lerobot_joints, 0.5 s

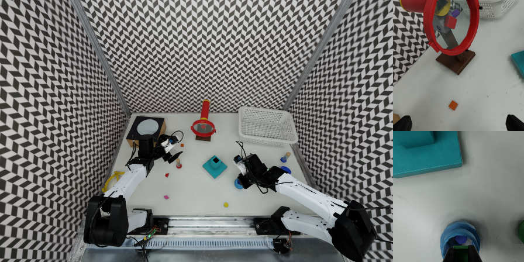R joints 35 64 36 -37 1 2, 210 -161 72, 36 23 -91, 54 -84 1, 13. L joints -5 71 38 2 35 42, 347 180 172, 65 -64 -42, -76 -55 -35, 93. Camera -118 68 881, 62 0 -79, 0 -100 0
{"right_j1.pos": 35.1, "right_j2.pos": 63.6, "right_j3.pos": 36.2, "right_j4.pos": -36.7, "right_j5.pos": 1.4, "right_j6.pos": 1.8, "right_grip.pos": 14, "left_j1.pos": -4.7, "left_j2.pos": 70.6, "left_j3.pos": 38.5, "left_j4.pos": 1.7, "left_j5.pos": 35.1, "left_j6.pos": 42.4, "left_grip.pos": 100}

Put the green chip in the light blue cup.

{"right_j1.pos": 35.1, "right_j2.pos": 66.0, "right_j3.pos": 31.9, "right_j4.pos": -32.5, "right_j5.pos": 1.2, "right_j6.pos": 2.3, "right_grip.pos": 0, "left_j1.pos": -4.7, "left_j2.pos": 70.6, "left_j3.pos": 38.5, "left_j4.pos": 1.7, "left_j5.pos": 35.1, "left_j6.pos": 42.4, "left_grip.pos": 100}
